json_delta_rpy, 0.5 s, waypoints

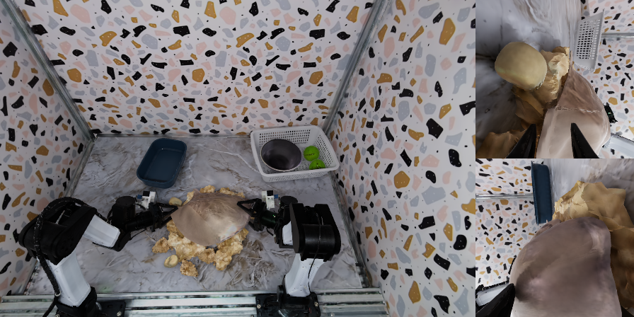R 312 -176 76, 47 85 -24, -12 -20 -97, 74. L 325 85 54, 45 -82 -34, 16 -30 94, 34. Camera -130 -106 930, 63 -6 -78, -5 -100 4

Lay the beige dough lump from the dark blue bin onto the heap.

{"right": {"position": {"x": -17.1, "y": -28.0, "z": 2.0}, "rotation": {"roll": 0.6, "pitch": 0.0, "yaw": 0.3}}, "left": {"position": {"x": -20.4, "y": 26.4, "z": 2.4}, "rotation": {"roll": -0.4, "pitch": -0.3, "yaw": -1.3}}}
